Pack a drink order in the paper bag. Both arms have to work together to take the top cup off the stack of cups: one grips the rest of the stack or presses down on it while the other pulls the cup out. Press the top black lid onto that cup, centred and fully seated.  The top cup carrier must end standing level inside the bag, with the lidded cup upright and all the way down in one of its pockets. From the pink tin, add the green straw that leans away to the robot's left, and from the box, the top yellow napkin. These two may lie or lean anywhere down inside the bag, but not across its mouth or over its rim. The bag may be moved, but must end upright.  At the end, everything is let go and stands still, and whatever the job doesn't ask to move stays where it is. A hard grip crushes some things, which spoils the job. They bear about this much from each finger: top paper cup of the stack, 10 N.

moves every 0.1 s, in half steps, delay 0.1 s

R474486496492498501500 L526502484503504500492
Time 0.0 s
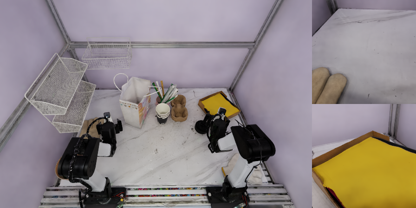C551 R598697389533519592594502466093 L429700378471535589596509528093

R448472490485496504500 L552504469504508498492
R432456488482494504500 L571502460507510497494
R423440491481496506500 L572484461512508497500
R429452489475498504500 L567470465521504495500
R434470482469500502500 L563468464522502494500
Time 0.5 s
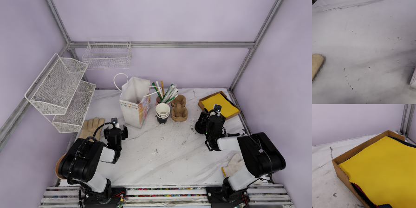C551 R587689388527527592596502471093 L442705371479539590598510518085

R436478476466502503500 L561474463520502492500
R437478474466502503500 L560472462520500492500
R438472473467502501500 L560472464520500492500
R439470471469502502500 L561472463521500491500
R438470470469502502500 L559476463519498491500
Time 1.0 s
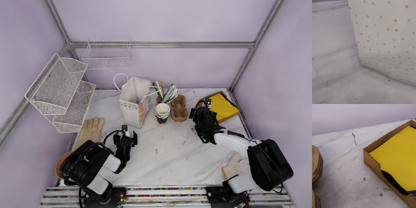C551 R570683386521543588597499477093 L458705362489534594599509508085

R436470469469502502500 L555484461516498492500
R435476468467500501500 L555490461513498492500
R433490469467500498500 L555494458513498492500
R435502468464500496500 L555494458513498492500
R433506466464500496500 L561492470513498492500
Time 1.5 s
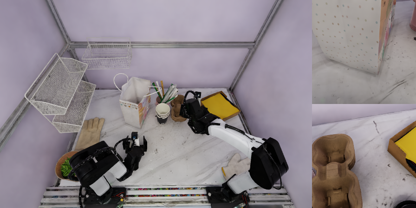C551 R555675383515555582598501481093 L473704354498528596600507501085

R431502465464500499500 L566488484514496491500
R431500465466498500500 L572484493514496488500
R430504464466498500500 L575484512513498489500
R426508462463496500500 L573488528511498491500
R426510462463496500500 L571492541510498493500
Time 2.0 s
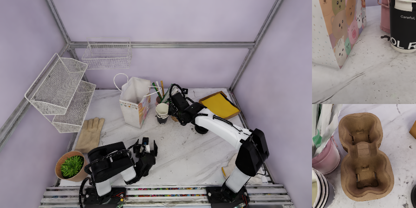C551 R536673380511571570599499485093 L490705349505523597600505494085

R426510462463494500500 L567492554509500494500
R429510459464494499500 L562490562508502496500
R435510460465494497500 L556490565505502496500
R458510462471496496500 L541494552
R486512468477500494500 L537496541502504501500
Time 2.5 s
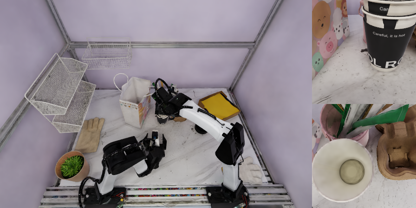C551 R519672378504582557600501491093 L502704359506519598600500494085

R508512471484502491500 L530504537499506504500
R512506479490502493500 L530506537501504506500
R509504484494502495500 L527506534499504504500
R505502489 L523506529499504504500
R505502489 L520504524
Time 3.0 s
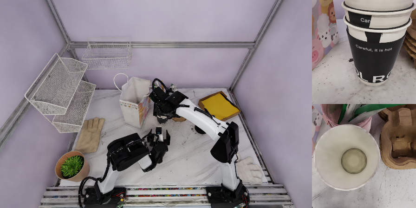C551 R518673375506586551600499491093 L507704365507518598600499493085

R503500492 L518504523
R499500494 L516506522
L516506522
L515506523
L512506518
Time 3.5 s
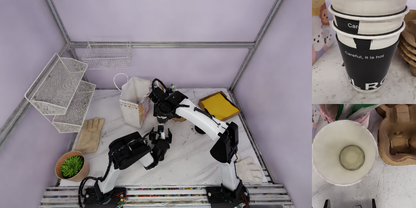C551 R518673374507586550600498490093 L511704368509518598600499491085

L508504513
L503504510
L503504510
L503504510
L503502510
L503502507
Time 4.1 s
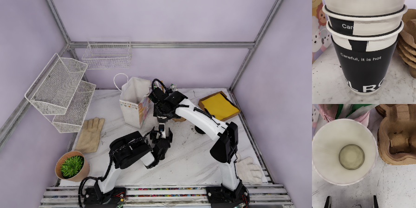C551 R518673374507587550600497490093 L511705369509518598600500491085

L502502504
hold
hold
hold
hold
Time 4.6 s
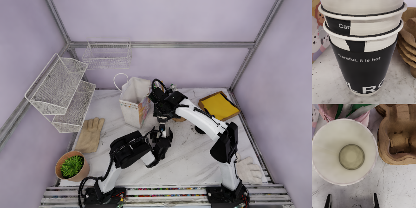C551 R518673374507587550600497490093 L512705370509519598600501491085

hold
R486516519 L501498530508500499500
R474528533500504500500 L502498556513500499500
R473532535 L502496558514500498500
R477536532498506499500 L504488552515502496500
R487530525 L512480538515504493500
R489520526 L514478535513506492500
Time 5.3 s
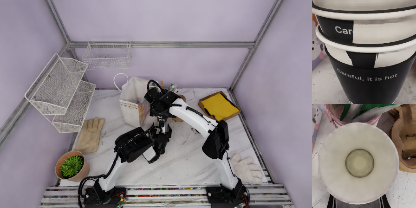C551 R513680379508587549599496490093 L511708379507515599600504493085

R496516519 L510482527510504493500
R500512517 L508484523509504494500
R502510514 L508486520509502494500
R502510514 L509490519508502496500
R503514512 L506490519506502495500
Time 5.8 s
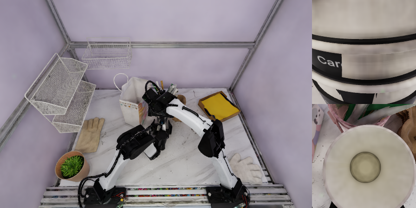C551 R511683381508587548599496489093 L512707385507511599600503492085

R506518509 L506488516506502495500
R507522507 L504488518506502495500
R509518509 L505490514506502495500
R509512509 L505490506505502496500
R510510507 L504488501505502496500
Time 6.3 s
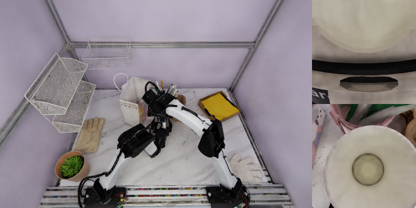C551 R510685381508587549599497489093 L512707388507510599600503492085

R508508506 L504486498505502496500
R508508503 L504486498506502495500
R508506503 L503486500505502494500
R508504503 L503490500504502495500
R506500502 L503494500
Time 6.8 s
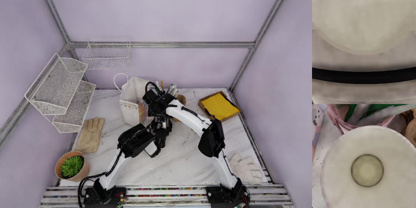C551 R511686382508587549599497489093 L512707389508509599600502492085

R503498502 L501496498
hold
R500494500
R500494500
R500496500
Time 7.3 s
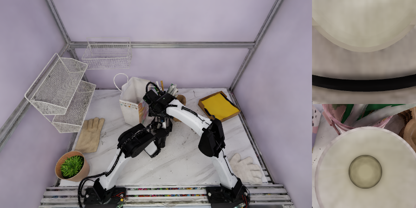C551 R511687382509587549599497488093 L513706389509508599600501491085

R500496500
R500496500
R500496500
R501496498
R501496498
R502496504
R505496511
R507496517
R508496523
R503496527
R496496526
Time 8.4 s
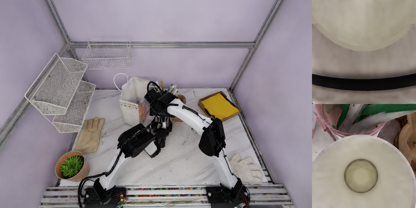C551 R513686384510587549599496488093 L513706389509508599600501491085

R492502524
R495516521
R498524516492500497500
R499524514492500497500
R499522509491500499500
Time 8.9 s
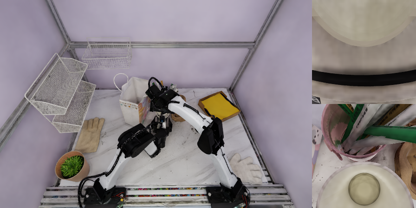C551 R513683390508585552599499487093 L513706389509508599600502491085

R499520502491498499500
R497520498491498499500
R495522496491498499500
R494522495491498499500
R494522495491498499500
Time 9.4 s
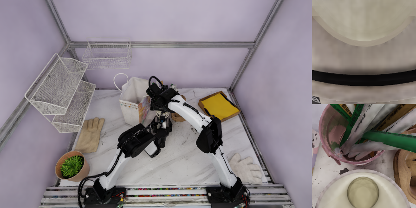C551 R514683391509585551599498487093 L513706389509508599600502491085

R496520495493498500500
R498514496
R500504497
hold
hold
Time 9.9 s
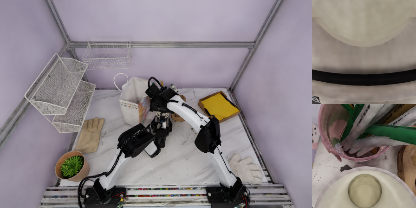C551 R513686390508587548599498488093 L513706389509508599600502491085

R503502500501500498495
R502500501501500498495
R500496500500500500495
R499492502
R498492503
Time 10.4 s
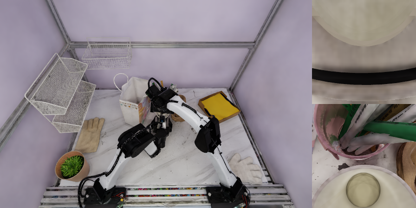C551 R513687390509588547599497488088 L512706389509508599600502491085

R498492503
R499494502
hold
R500504500
R500504500
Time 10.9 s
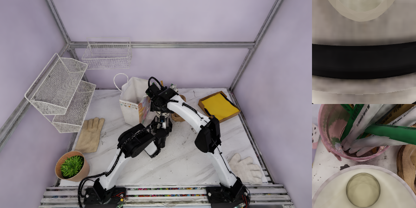C551 R513686390508587548599498488088 L512706389509508599600502491085

hold
hold
hold
hold
hold
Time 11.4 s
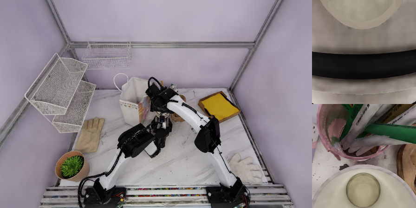C551 R513686390508587548599497488088 L512706389509508599600502491085

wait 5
L500500500500500500495
L500500500500500500495
L500500500500500500492
L500500500500500500492
L500500500500500500492
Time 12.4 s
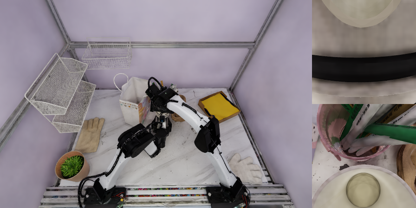C551 R513686390508587548599497488088 L513706389509508599600502491076

L500500500500500500492
L500500500500500500492
L500500500500500500492
L500500500500500500495
L500500500500500500495
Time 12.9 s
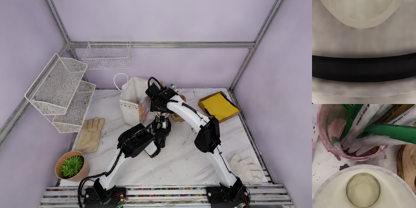C551 R513686390508587548599497488088 L513706389509508599600502491071

L500500500500500500506
hold
R500492500502500501500
R503482500503500502500
R503468500506500505500
R504454498510500507500
R506430495512500511500
R507406493517500514500
R510382490522500518500
R512374487522500518500
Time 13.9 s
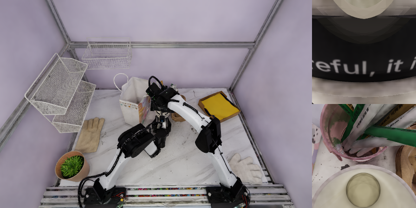C551 R513682390507587550599499488088 L513706389509508599600502491071

R512384487520500517500
R510416490515500513500
R509430491512500511500
R509434491512500511500
R510430490512500511500
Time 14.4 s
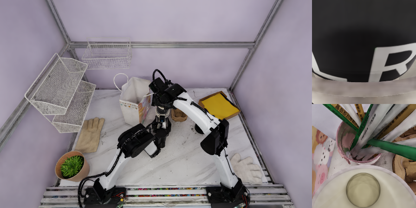C551 R514670389501583555599506488088 L513706389509508599600502491071

R511426488513500512500
R511426488513500512500
R511430488512500511500
R510438490512500511500
R509444491511500508500
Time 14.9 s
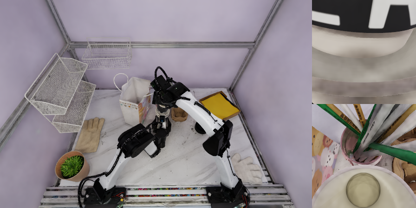C551 R515665388499581558599510488088 L513706389509508599600502491071

R509444491511500508500
R509448491510500507500
R509452491510500507500
R507452493510500507500
R507452493510500507500
R507454493510500507500
R507454493510500507500
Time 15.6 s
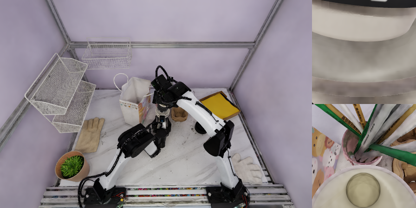C551 R515663388498581559599511488088 L513706389509508599600502491071

R507458493508500506500
R504474498505500504500
hold
R496512505
R496512505
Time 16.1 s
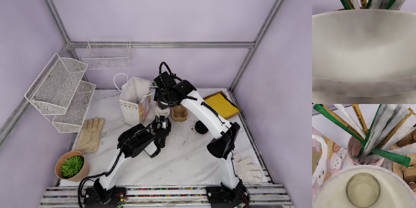C551 R516656387495578562598515489088 L513706389509508599600502491071

R496512505
R496512505
R496512505
R498512503
R498512503
R499508502
R500504500
hold
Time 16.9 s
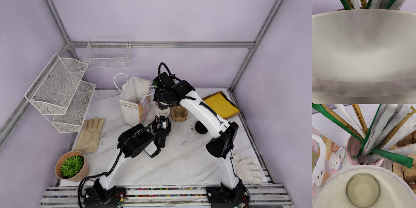C551 R516657387496579562598514489088 L513706389509508599600502491071

hold
hold
R526498482 L500500500500500500516
R550496465498498499500 L500500500500500500516
R572486448497496498500 L500500500500500500511
R553456464505496506500
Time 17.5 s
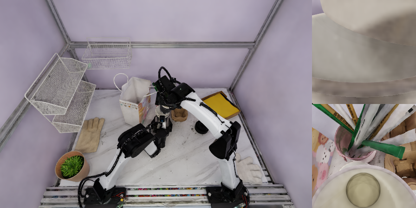C551 R521663384500582558599508488088 L513706389509508599600502491086

R549444463509494511500
R548460458506492509500
R561480446499492504500
R542480459499492504500
R545478461501494506500 L498496476496500499500
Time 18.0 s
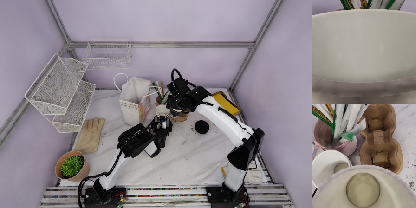C551 R534658376500581558599507489088 L513706389509508599600502491086

R549482456499492504500 L496492450492500501500
R564492442496492502500 L492486433487498501500
R547486455499492504500 L500488446491498499500
R547490455499492504500 L491482451490498500500
R551502453496490502500 L477482454488496503500
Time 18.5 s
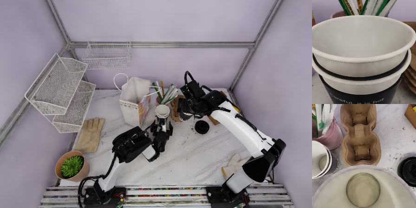C551 R545655369500581558599506491088 L513702379512512599599500488086

R563516447493490500500 L467474447484496506500
R546508459496490502500 L475476462488494503500
R542512462498490503500 L477468471489498505495
R544526463498488503500 L468470479486498509495
R552540459494488501500 L458460480483500513492
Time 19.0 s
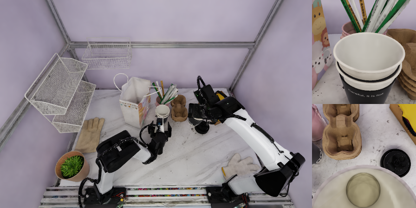C551 R557657362501583556600504492088 L510693372512516598599497488085

R537526470498490503500 L471466486489500509492
R531526478501490506500 L471468486487502511492
R531540481501488506500 L466482485482504514492
R542556476498488503500 L460470484481504516492
R529540484499490504500 L468474489485502511492
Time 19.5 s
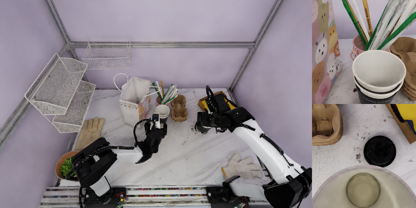C551 R569666355502585552600501495088 L503678368513520597599498487069

R523536489502488504500 L471474489485504511492
R524542490504486505500 L474472491483504513492
R534558483502486504500 L471450489485504511492
R524542488502488504500 L481446496491504506492
R520538492504486505500 L479444495489504505492
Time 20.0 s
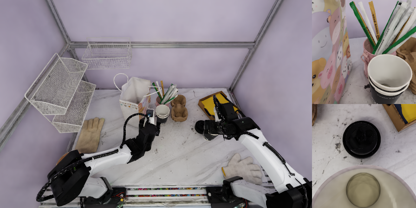C551 R580677351504587549600498496088 L496668365515526595599500485055

R524542495504486505500 L476452492486504509492
R535558486502486504500 L471442489483504510492
R523544489502488504500 L479448492488504506492
R508536496504486505500 L475448494488504506495
R499532502506486505500 L471456496483506510500
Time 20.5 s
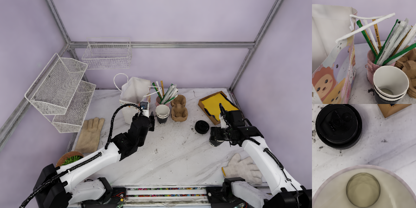C551 R589687347505589546600497497088 L492654363517529594599499483042

R501542498505488506500 L464444499480506510500
R501532498505492506500 L472450497485506507500
R493522503507492507500 L470450501484510508500
R487516508508492506500 L465460504480512510500
R484522506507494507500 L457448511476514512500
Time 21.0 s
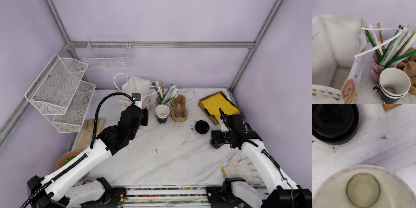C551 R591694347503589546600496501088 L484642362518536591598499481041

R486518502505494506500 L473460507480512510500
R486512502505496506506 L476468510477516511500
R488504503504496508506 L473480513472520515500
R489504502504496508500 L459468522469520515500
R488504499503496507500 L474474516477518511500
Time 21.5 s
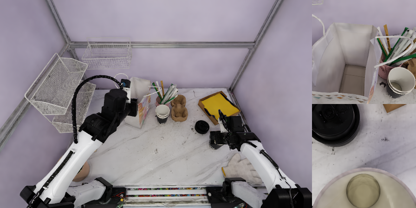C551 R591696348503588548600496502092 L474629365521545587597498478041

R486504499503496507500 L498496503481516509500
R487504498503496507500 L514522498484514508500
R494484481 L515524503487510508500
R497464466 L512512511494508505500
R499466464 L511502513498506503500
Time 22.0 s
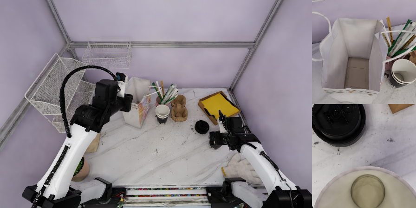C551 R589695347499587550600499503092 L470627365523553581596499474041

R500464466 L509498514
R501462471493500500500 L508498513
R502458477493500500500 L504498508
R504458478 L502496504
R502466480 L500494500
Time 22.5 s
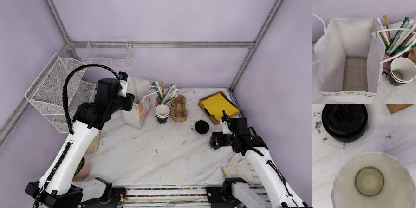C551 R589688343498586551600500504092 L471628366524555580596500471041

R502474480494500498500
R501476481
R502476484
R502474484
R502474487
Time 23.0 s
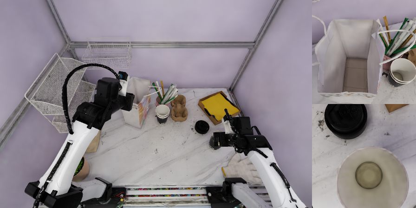C551 R589684340498587550600500504092 L471627366524554580596500471041

R503480490
R504484491
R503488492
R502490494
R501488496
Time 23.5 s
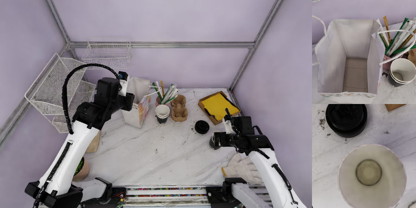C551 R589683339498587549600500504092 L471627366524554580596500471041

R502488497
R502490497
R504496498
R502500497
hold
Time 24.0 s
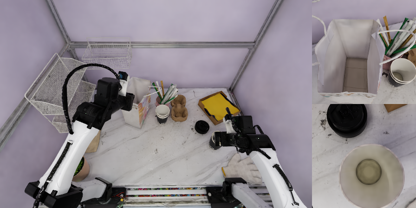C551 R589681339498587550600500504092 L471627366524554580596500471041

hold
hold
hold
L514522518492502504500
L530542534483506507500
L542560548476508510500
